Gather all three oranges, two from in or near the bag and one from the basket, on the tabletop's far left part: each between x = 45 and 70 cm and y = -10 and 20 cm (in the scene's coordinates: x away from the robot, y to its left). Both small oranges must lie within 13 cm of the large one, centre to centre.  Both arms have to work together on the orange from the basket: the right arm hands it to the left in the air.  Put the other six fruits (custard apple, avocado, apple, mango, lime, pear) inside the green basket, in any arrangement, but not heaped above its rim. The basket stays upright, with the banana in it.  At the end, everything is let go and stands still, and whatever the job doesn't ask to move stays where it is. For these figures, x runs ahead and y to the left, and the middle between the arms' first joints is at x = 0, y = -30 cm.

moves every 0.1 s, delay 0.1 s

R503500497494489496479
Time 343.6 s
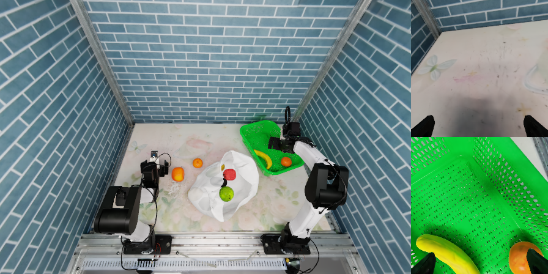C550 R613698396506582557598506481094 L432708374480541589598516515095

R505500493489478492479
R506498491484469489488
R508496490482464487500
R506497487480462487500
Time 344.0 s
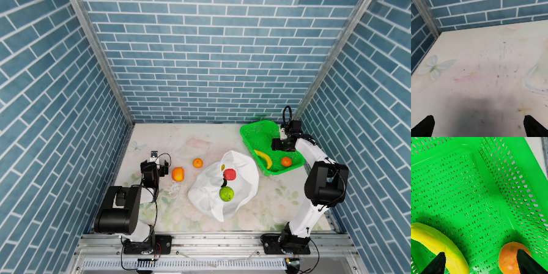C550 R615697395503587550600497498073 L432708374480541589598516515095

R504500482479460487500
R504503479477459487500
R505503477476459487500
R506502477476459487500
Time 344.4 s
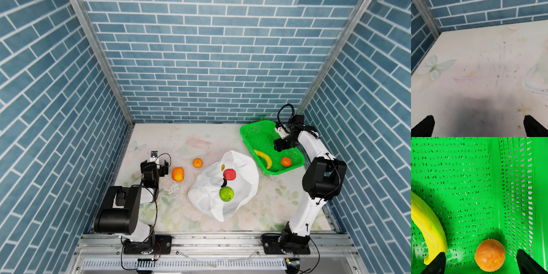C550 R618695396501594535593486535073 L432708374480541589598516515095

R507502475476460486500
R509501473475460486500
R510501473474460485500
R510500473474460485500
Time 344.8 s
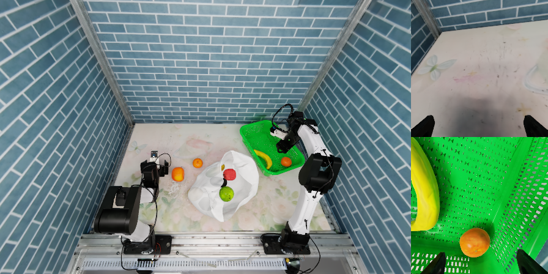C550 R621695395504598519571484569073 L432708374480541589598516515095

R510501472474460485500
R509500471473460485500
R508499472473460485500
R504499477479470489500
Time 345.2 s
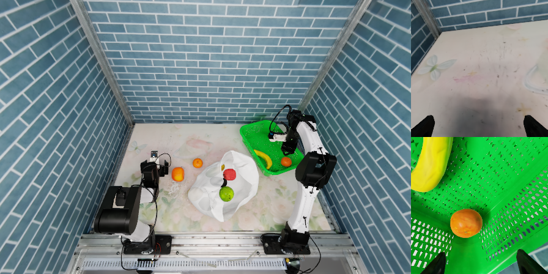C550 R624694394515599504540490591073 L432708374480541589598516515095

R502499480484481493500
R502499484489490496500
R501499487491494497500
R499499489492496498500
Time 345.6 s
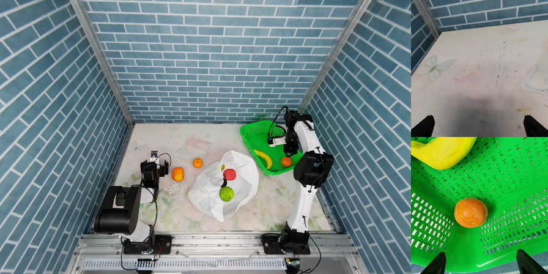C550 R624694392521598498522498598073 L432708374480541589598516515095

R498499489493497499500
R498500490494498499500
R498501492495499500500
R499501495
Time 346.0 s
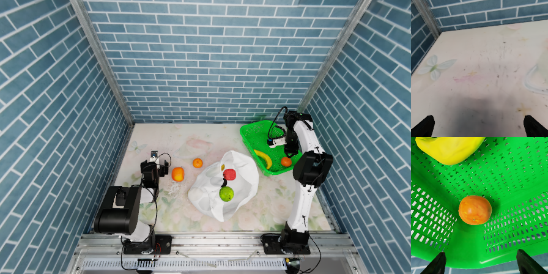C550 R624694390523597494519502598073 L432708374480541589598516515095

R499501498
hold
hold
hold
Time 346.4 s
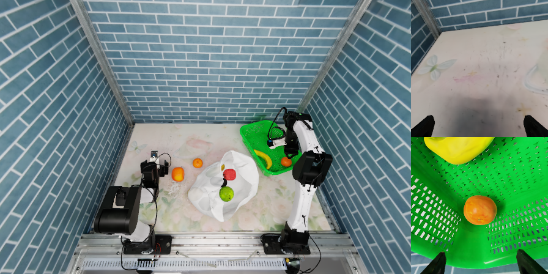C550 R624695389523597491519505598073 L432708374480541589598516515095

hold
R503510500
R505521499
R509536498502500500500
R513541500504500500500
R516536505508500499500
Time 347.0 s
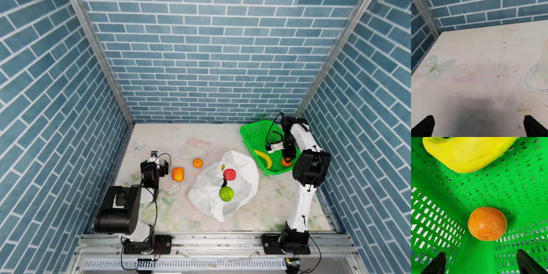C550 R623705386522596485518511598073 L432708374480541589598516515095

R519528510511501499500
R518519512511501499500
R515513511510500499500
R510503510509500499500
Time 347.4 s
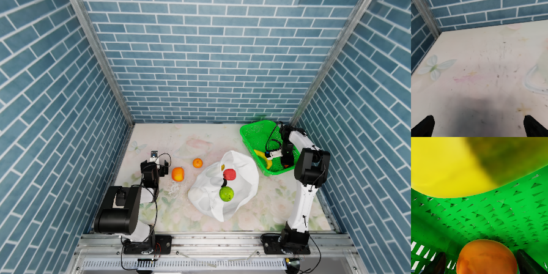C550 R627718386522597487518509598073 L432708374480541589598516515095

R507499506506500499500
R506494504505501499500
R505494502504501500500
R505493501504501500500
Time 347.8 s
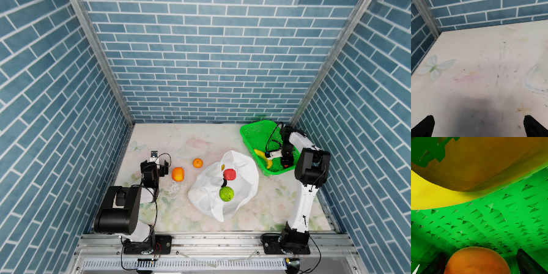C550 R628720388522597490518506598073 L432708374480541589598516515095

R505493501504501500500
R504493500503501500500
R503493500
R501495501
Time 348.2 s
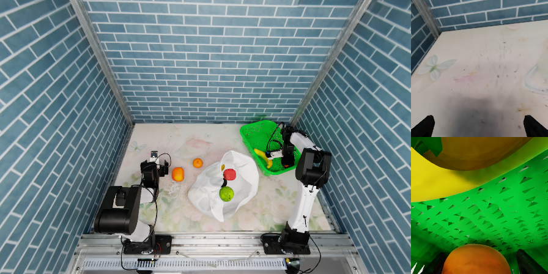C550 R629719388523597492518504598073 L432708374480541589598516515095

R500498500
hold
hold
R500501500500500500460
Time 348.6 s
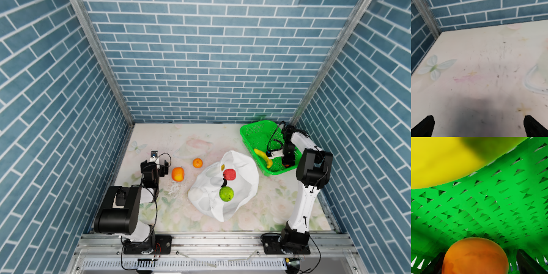C550 R629718388523597493518503598073 L432708374480541589598516515095

R501501500500500500460
R500500500500500500460
R500499500500500500460
R500500500500500500460
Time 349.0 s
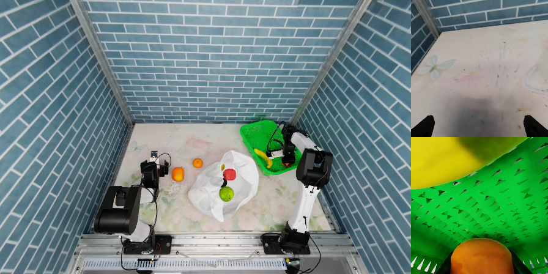C550 R629718388523597493518503598051 L432708374480541589598516515095

R500500500500500500460
R497486501
R493472501
R483450502
R476432503
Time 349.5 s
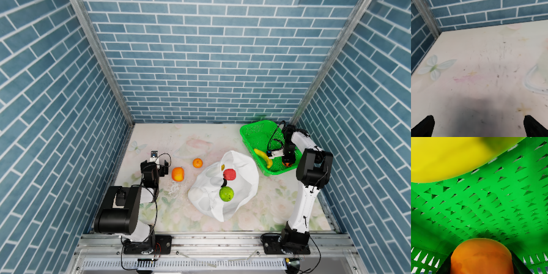C550 R629716388523597492518504598051 L432708374480541589598516515095

R455427500503501510490
R438431494503501521490
R422446486503502532490 L513494499496505489493
R413458484504503540490 L526488498492509478493
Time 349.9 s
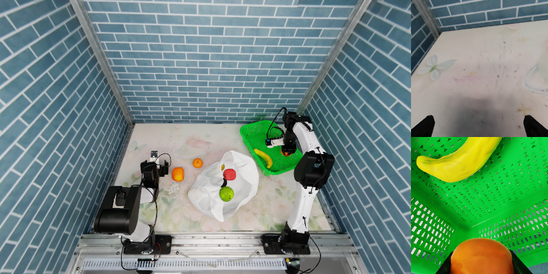C550 R618694392514599501517497598051 L432708374480542589598515514093

R404471484505504544490 L538478499489513467500
R398477488506504546490 L546472501487516460500
R395483492507503548490 L549479496483518457500
R393483500510504549490 L550487490479518455500
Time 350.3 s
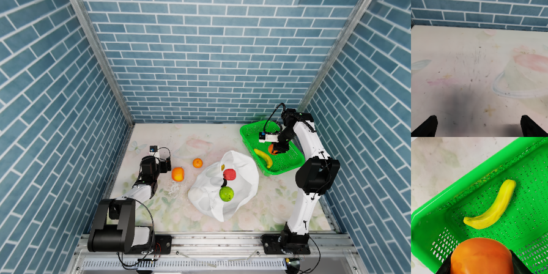C550 R597685387481598506519498598051 L441702375500548588600493504088

R394482505512504550490 L552487487478519454500
R394477509514505550490 L553480488480519454500
R394471513516505551490 L553475490481519454500
R395466515516505552490 L552475491481520454500
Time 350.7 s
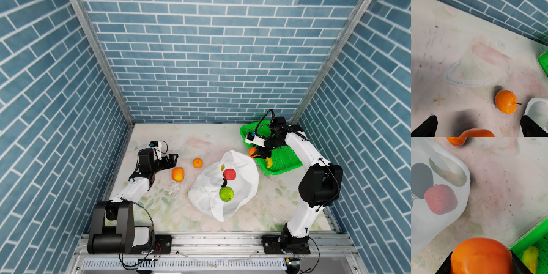C550 R567686381444582512523502597051 L457698373536555575588453493088

R396462516517504552490 L552473491481520453500
R398458517518503553490 L551469491482520453500
R403456515518503551490 L551463493484520453500
R404455511519502551490 L551456495487520454500
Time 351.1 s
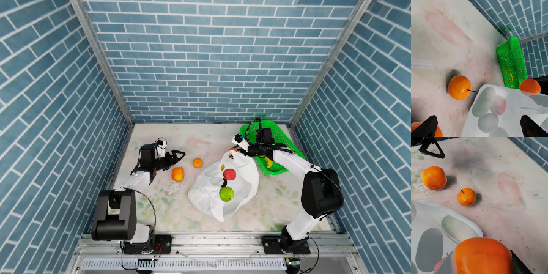C550 R537686381416550524529503596051 L475694370572543555553415497088

R413461507518501547490 L548455496490519457500
R422471504515500544490 L543456494491518460500
R442478502512500535490 L528466493495514472500
R462477502510501527490 L515473493498509483500
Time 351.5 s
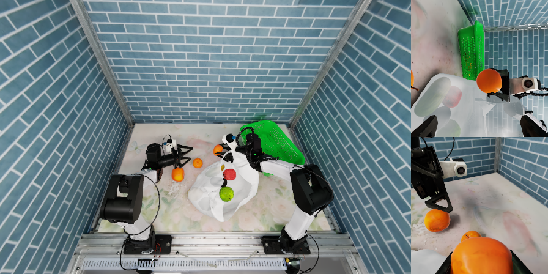C550 R517683382406521528529502596051 L491685369591515539514401505088

R480472503509502520490 L505477494502505491500
R492469506509502514490 L502485495503503495500
R495477506507502510490 L502492496502503497500
R497486505505501507490 L502496496
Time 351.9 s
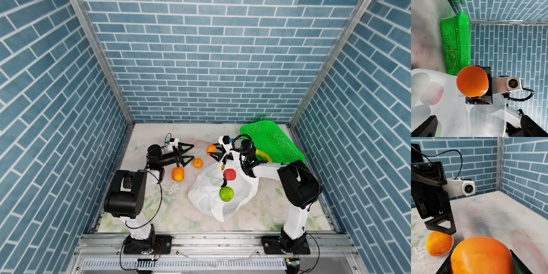C550 R510680382405506529529502596051 L493679368594505535503400505088

R497490504504501505490 L501499498
R497494503503501504490 L501502499
R497496502503500503490 L500503500
R497497501 L500504500
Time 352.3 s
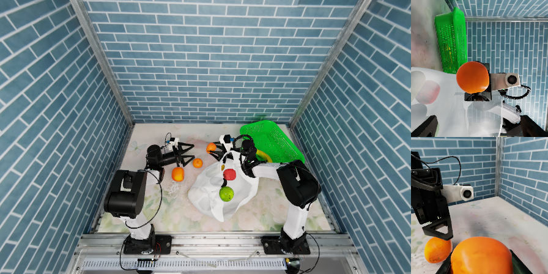C550 R510678383405501530530502595051 L494678368594503533502400504088

R498497500 L500503500
R498496500
R498497499
R498498499
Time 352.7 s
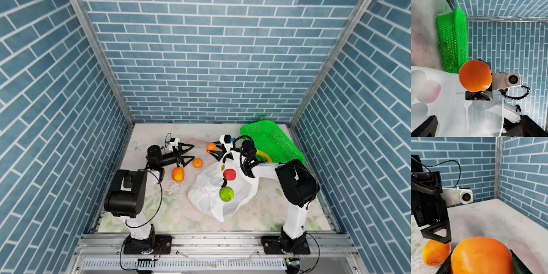C550 R510678383405499530530501595051 L494678367594503533502400504088

R498498500
hold
hold
hold
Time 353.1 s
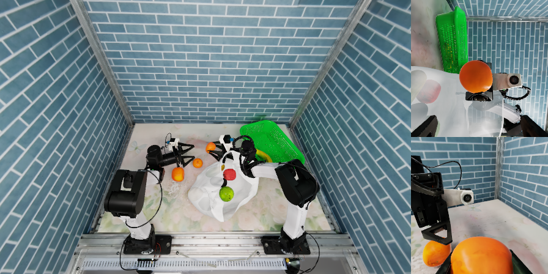C550 R509677383405499530530500595051 L494678367594503533502400504088

hold
hold
L509501505
L519501509
L532501515
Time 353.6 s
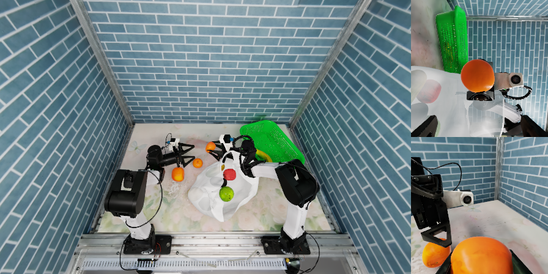C550 R509677383405498530530500595051 L495679367595504532502400505088

L538496523501498501500
R500502500 L538493526502496501500
L535492526502495501500
L527494523501495500500
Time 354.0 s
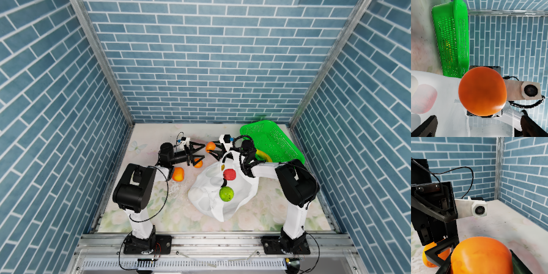C550 R509677383405499530530500595051 L508681370595505529504400505088

L522495520501496500500
L512494516501496500500
L505493512501497500500
L500491509502497499500
